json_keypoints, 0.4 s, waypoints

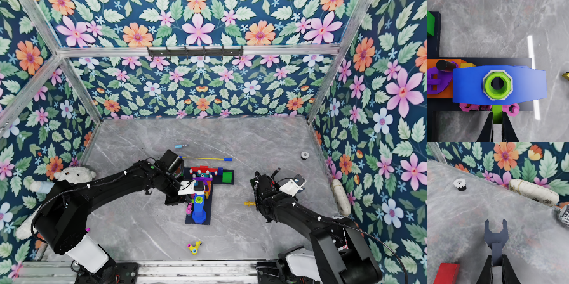R 258 -359 88, 49 -71 -50, -83 -56 -2, 11. L 237 37 83, -4 -50 -86, -100 7 1, 10. Camera -119 -67 883, 62 1 -78, 0 -100 -1
{"right": {"points": [198.4, -274.5, 148.6, 270.5, -350.7, 88.4, 245.0, -368.0, 87.7]}, "left": {"points": [242.2, 97.6, 186.7, 222.0, 38.6, 83.1, 251.9, 36.4, 82.9]}}

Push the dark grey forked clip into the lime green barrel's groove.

{"right": {"points": [118.0, -203.1, 179.8, 215.7, -240.4, 120.0, 206.6, -258.4, 119.8]}, "left": {"points": [242.1, 97.4, 186.9, 227.0, 38.2, 83.1, 246.9, 36.7, 83.0]}}
